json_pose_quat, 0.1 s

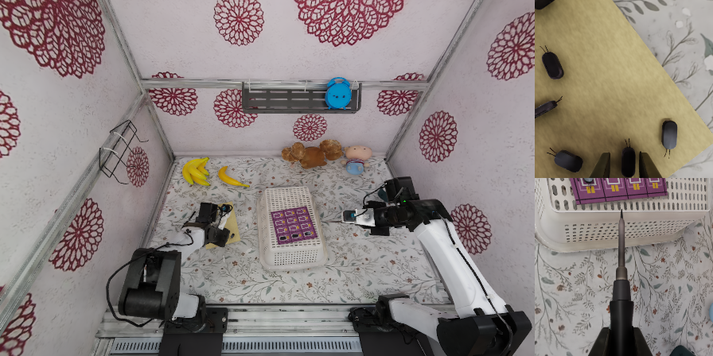R 253 -232 209, 37 33 -87, 92 -4 38, 15. L 293 256 26, 40 -16 -90, -38 -93 -1, 22. Camera -126 81 886, 64 -1 -77, -1 -100 1
{"right": {"position": [0.253, -0.232, 0.209], "rotation": [0.020, 0.674, 0.692, 0.257], "gripper": 0.015}, "left": {"position": [0.293, 0.256, 0.026], "rotation": [0.039, 0.958, -0.187, 0.215], "gripper": 0.022}}

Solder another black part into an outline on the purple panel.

{"right": {"gripper": 0.000}, "left": {"position": [0.287, 0.256, 0.018], "rotation": [0.039, 0.960, -0.187, 0.203]}}
